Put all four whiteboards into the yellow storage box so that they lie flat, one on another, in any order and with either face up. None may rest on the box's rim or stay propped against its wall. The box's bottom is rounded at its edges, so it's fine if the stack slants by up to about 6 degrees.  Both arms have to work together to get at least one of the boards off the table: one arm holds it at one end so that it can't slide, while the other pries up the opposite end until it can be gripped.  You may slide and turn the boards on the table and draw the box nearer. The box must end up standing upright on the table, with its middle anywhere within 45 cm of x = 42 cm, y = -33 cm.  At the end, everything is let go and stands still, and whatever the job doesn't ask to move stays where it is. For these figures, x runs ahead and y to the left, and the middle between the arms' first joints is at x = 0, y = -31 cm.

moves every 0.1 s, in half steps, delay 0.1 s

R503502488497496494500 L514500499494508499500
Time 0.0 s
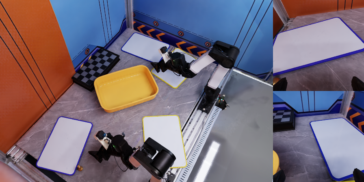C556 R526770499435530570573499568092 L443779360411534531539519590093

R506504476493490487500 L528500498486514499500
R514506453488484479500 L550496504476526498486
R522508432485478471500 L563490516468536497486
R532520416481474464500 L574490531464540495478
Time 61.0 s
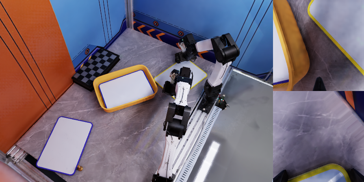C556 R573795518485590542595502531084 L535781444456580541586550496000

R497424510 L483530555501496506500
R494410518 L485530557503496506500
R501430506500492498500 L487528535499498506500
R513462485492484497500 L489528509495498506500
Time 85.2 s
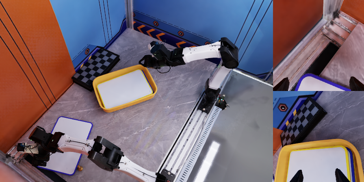C556 R504755477435561545575559530043 L369782345432572487484503599087

R549572450479490440483 L507526491501490492500
R552588430474488429483 L504520496501494494500
R554598410469486423477 L502516500
R563606399465486419486 L498514500
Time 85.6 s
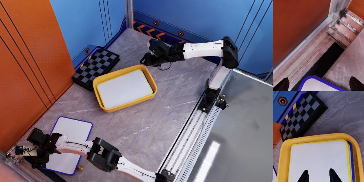C556 R504751472439570538579553530024 L369784344435575485480502598087

R573606396465488417484 L496510500
R579600403467490419491 L496508500
R579590427474494429500 L498504500
R580582439478494432496
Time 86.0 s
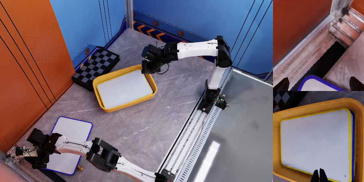C556 R504756457453586522587540531001 L369786344436575484479502598087

R577576447482496434500 L498496500
R569570448483494438500
R568568454485494442500
R572566462487494445500
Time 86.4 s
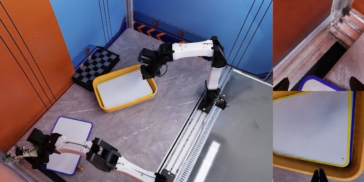C556 R506758449465593512590530531000 L369786343436575484478502598087

R569562470489496447500
R567558472490494449500
R565556474490494449500
R566554476492494449500
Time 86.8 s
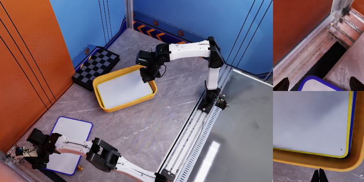C556 R507760444473596506592524531000 L369786343436575484478502598087

R564554476492494449500
R566552480494496451500
R566550486496496455500
R565550492498498460500
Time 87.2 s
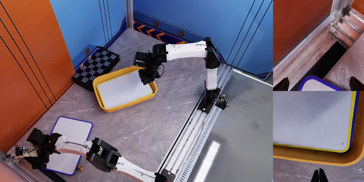C556 R507761442478598501592520532000 L369786343436575484478502598087

R563548496499498462500
R561546495501498462500
R558546497501498462500
R556542497501498466500
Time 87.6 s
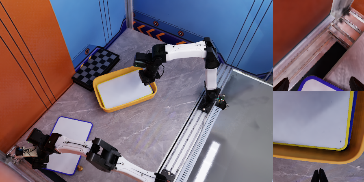C556 R509762441482598500593517532000 L369786343436575484478502598087

R548530500502498474500
R540516502502500480500
R530510501501500486500
R520506502501500490500
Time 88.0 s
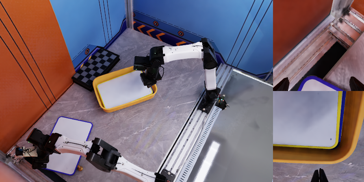C556 R514766440492600500594507533000 L369786343436575484478502598087

R510506503
R504504502
R500504502
hold
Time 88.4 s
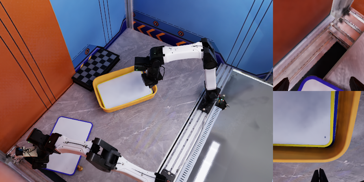C556 R516766440496600500594504533000 L369786343436575484478502598087

hold
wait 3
R494530501
R490558501
R490562501
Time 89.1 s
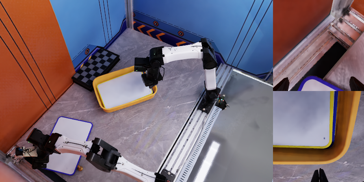C556 R516769440497600500594503533000 L369786343436575484478502598087

R482560500501500506500
R478554500501500510500
R495540506501500510500
R513528513499500510500
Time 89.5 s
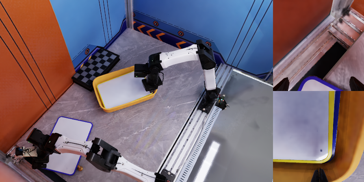C556 R517780441500600501594500533000 L369786343436575484478502598087

R532508523499500510500
R552490525497498510500
R570486528
R574488527
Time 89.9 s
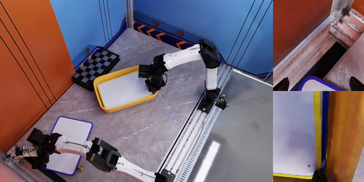C556 R522783444495600502594504533000 L369786343436575484478502598087

R584490528
R590490530
R586490528
R588490528
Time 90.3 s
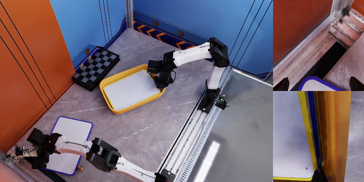C556 R533783449494600502594505532000 L369786343436575484478502598087

R590492526
R588494524496496496500
R592494524497496494500
R594496524497496494500
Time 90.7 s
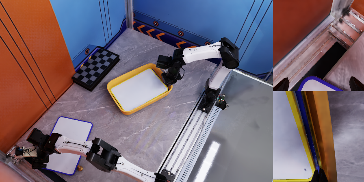C556 R545782455492600502595507532000 L369786343436575484478502598087

R592496522497496494500
R575496511497494494500
R552498501497492492500
R519482490497494494500
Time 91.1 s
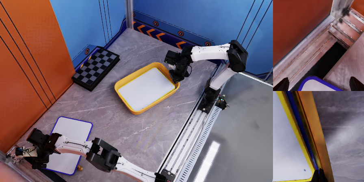C556 R555782460492600502595507532000 L369786343436575484478502598087

R497464484496496496500
R491426483
R483394486
R489412493
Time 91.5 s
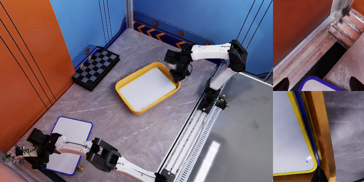C556 R555777458495600501594504535000 L369786343436575484478502598087

R501448492
R515484491497504494500
R511490493
R502490496
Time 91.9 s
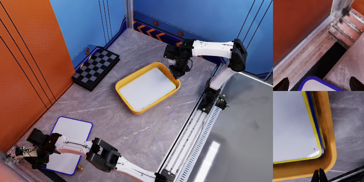C556 R554770458496600501594504534000 L369786343436575484478502598087

R496488498
R494488499
R494488501
R494490501
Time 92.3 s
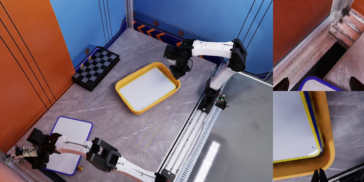C556 R555769457497600500594503533000 L369786343436575484478502598087

R498494500
hold
hold
hold
R486500497502494504500 L496512500500504502500
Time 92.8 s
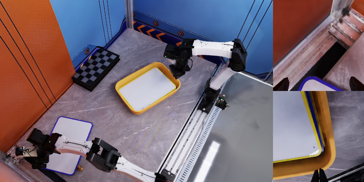C556 R554768457496600501594504533000 L369786343436575484478502598087

R475502492503486508500 L490524501500508502500
R449502485505478512500 L492536501500508502500
R425502483507470515500 L492540501500506500500
R407502482509466517500 L496544498
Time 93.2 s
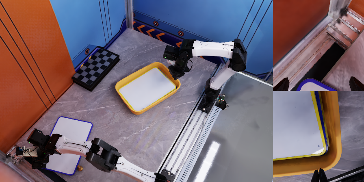C556 R551768455493600501592506539000 L368787344434574486480501598087

R397504483509466517500 L498546496
R419504489509474515500 L502548496
R418502491509476515500 L505552494499502494500
R415500488509476513500 L505552494499502494500
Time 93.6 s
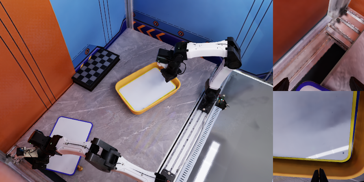C556 R539768451486599502584511552000 L367789344433573486481501598087

R424502491509478511500 L505548494497502494500
R417502489509476513500 L507552495497502492500
R415502486509476513500 L508552495497502492500
R423502489509478511500 L508550495497500492500
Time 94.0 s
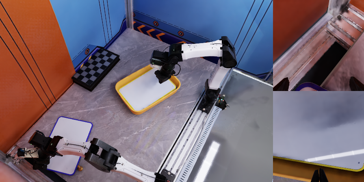C556 R529767449481598503578513561000 L367792344433573486481501598087

R415502486509478511500 L512550499497502490500
R413504486509478511500 L514548503497502488500
R423504487509480511500 L514546503499502490500
R419506485509478511500 L518546520499506488500
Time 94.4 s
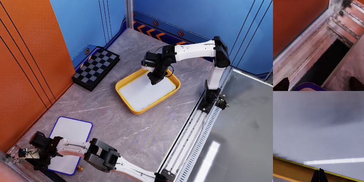C556 R517766446476597504571515569000 L368794344434574486481502598087

R415504484509478511500 L523546532501508488500
R421504487509480511500 L523548534501508486500
R415506484509478511500 L527554539499510486500
R415508482509478511500 L529558535497510484500
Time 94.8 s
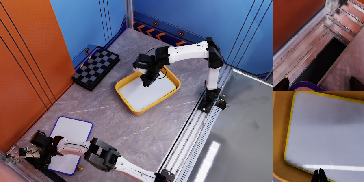C556 R506765443472596504564516575000 L368794346434574488483501598087

R423508487509480509500 L528560529497508484500
R419512485509478511500 L529558539497512486500
R415512482511478511500 L528558549499514486500
R423512485509480511500 L528558549499514488500
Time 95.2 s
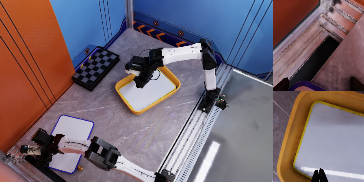C556 R496764440467594504556516581000 L369794349434574489485502599087

R415514482509478511500 L531556561501516488500
R413516482511476511500 L534556571501518488500
R421514485509480511500 L533556561501516488500
R421520481511478509500 L538560570501518488500
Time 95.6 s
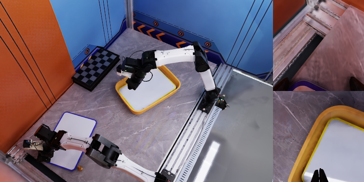C556 R484764437462592503547516587000 L370794356432573492490501600087

R416522478511476511500 L541562576501520488500
R423522483511478509500 L539562564499518486500
R421528481511476509500 L544562570499520486500
R417532481513474511500 L546562572497520486500
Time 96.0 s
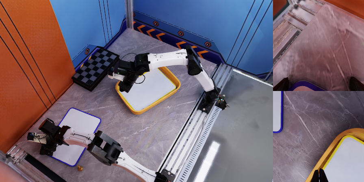C556 R473764433457590503538515591000 L372794365431572497497501600087

R427528483511476511500 L543562560497518486500
R425538481513474511500 L549572563497518486500
R418542479513472513500 L552582565495518484500
R425536481511476513500 L548582550496514482500
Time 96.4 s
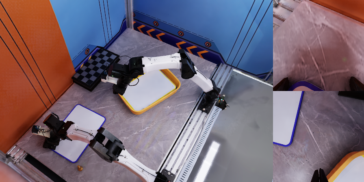C556 R464766431454589502529513595000 L375794373430571502503501600087

R426546479513472515500 L553578559498516480500
R428552480513468515500 L558574567500516480500
R422560479514464521500 L542552546501510484500
R422570477514462521500 L526528522501504488500
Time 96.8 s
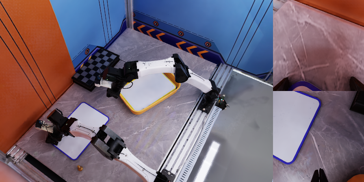C556 R453771428448585501516508598000 L377794381429570505509501600087

R440584479516462524500 L508506497501500490500
R450596479516460524500 L496486482501496494500
R465578483511470517500 L494458475500496496500
R465534485504478518500 L491432471
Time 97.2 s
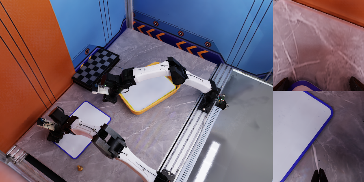C556 R448783427444583499500501600000 L378793383430571507510501600087

R463502487500486518500 L491418471
R473506490499490514500 L502424476503504494500
R483514490499492508500 L518436481503512488500
R485516493499494506500 L544452478502522476500
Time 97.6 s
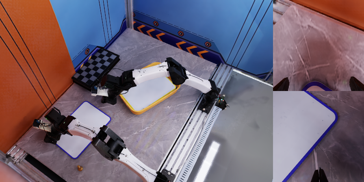C556 R445783426439579498495499600000 L377788379432573505508501600087

R491520493500494504500 L565466472501528468500
R496524496 L584480461501532462500
R500524498 L596490456502536460500
R502518500 L577494471501528470500
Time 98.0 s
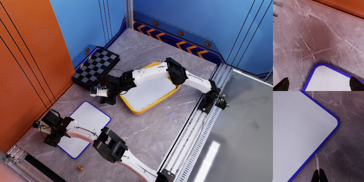C556 R443784425436577496492499600000 L385784374443581513519498598087

R500508500 L577494475501530470500
L581494475503530470500
R500496502 L574494476502526472500
L573488474502524472500
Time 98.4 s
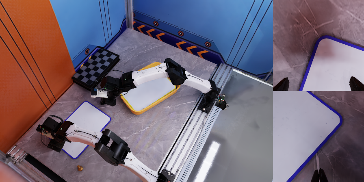C556 R443786425437578495492499600000 L395786369458589519530494595087

L562484477502524476500
L564488478502524474500
L560490479502520478500
L554490483502518478500
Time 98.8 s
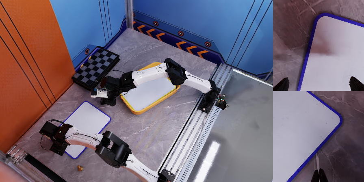C556 R443786425437578495492499600000 L401785365469592522538490592087

L549488486502516480500
L543484490504516482500
L537480491503514484500
L533478491503514486500
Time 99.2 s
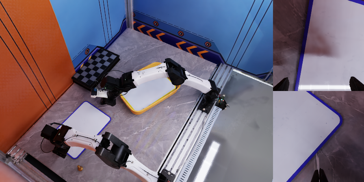C556 R443786425437578495492499600000 L406787363479595524542487590087

L529476493503514486500
L527478494505512488500
L522482496505508490500
L520488498503506492500
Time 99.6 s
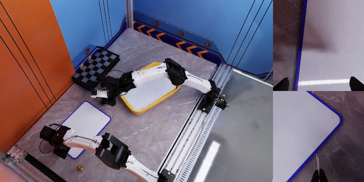C556 R443786425437578495492499600000 L408785362484595525546485588087

L516488499503504492500
L514488499503504494500
L512488501503504494500
L512488501504504496500
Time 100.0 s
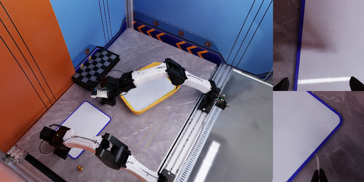C556 R443786425437578495492499600000 L410785361486596525547484587087

L508488501
L506492499
L504492498
L502492500
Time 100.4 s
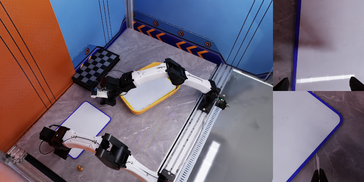C556 R444786425437578495492499600000 L411785361488596527547482586087

L502492500
L500492500
L500494500
hold
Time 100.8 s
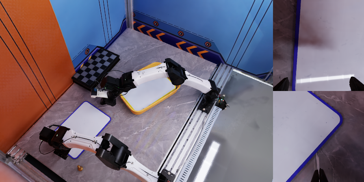C556 R444786425437578495492499600000 L411784361488595527548482586087

hold
L502506500
L502506500
L502506500
L500504500
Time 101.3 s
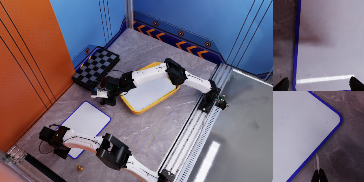C556 R444786425437578495492499600000 L411783361488595527548482586087

hold
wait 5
R503510484498498500500 L494516497498514500500
R509524469496494500500 L488532495498530500500
R507534470496494500500 L488544497498528500500
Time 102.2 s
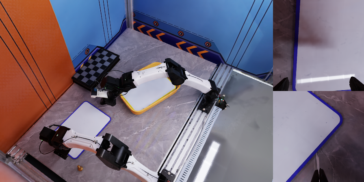C556 R443786425437578495492499600000 L411783361488595527550482585087

R506542472 L494558497498520496500
R502538478 L506566497499510492500
R499540486 L508566501499506492500
R503546488 L510566499499504490500
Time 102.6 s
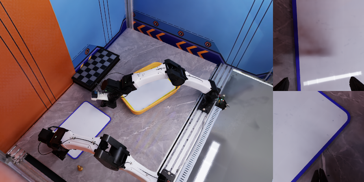C556 R444788423437577494490500600000 L409786361488595528558484580087

R507554489 L508564499497502490500
R509556489499500494500 L510562497497502488500
R509558489499500494500 L512560495497502488500
R509556489499500492500 L515556493497502488500
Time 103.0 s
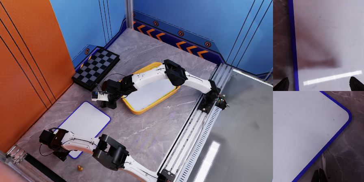C556 R444790423436577494490500600000 L409790361490595528558483580087

R513560491499500490500 L515552493497502488500
R515562491499498488500 L514542499497502490500
R517560489497498488500 L514536503499502490500
R531580487498498482500 L519532510501502490500
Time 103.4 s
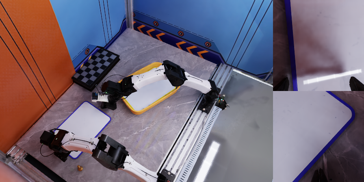C556 R444792422437577494490500599000 L410792360491596527558483579087

R548600484498496474500 L521528514503504488500
R550602484498496472500 L521528512503502488500
R542588480498496476500 L526528520503504488500
R540582475496494478500 L534528527503504486500
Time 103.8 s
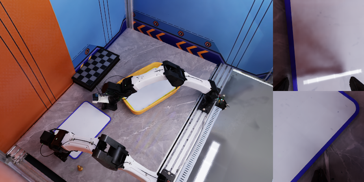C556 R445794422438578494490500599000 L410792360491596527558483579087

R540582477496494478500 L539528534505504486500
R540582477496494478500 L545528538503504484500
R540582479498496478500 L547530534503504484500
R540582479498496478500 L548530530504504482500
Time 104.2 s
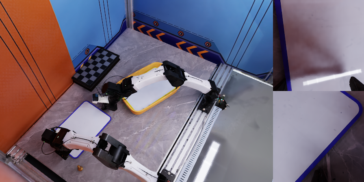C556 R445794422438578493489500599000 L411792363491595529560482578087

R540582481498496478500 L541540516500502482500
R540580481498496478500 L534548501498498482500
R540580481498496478500 L533554495494498481500
R540580481498496478500 L531560489492498481500
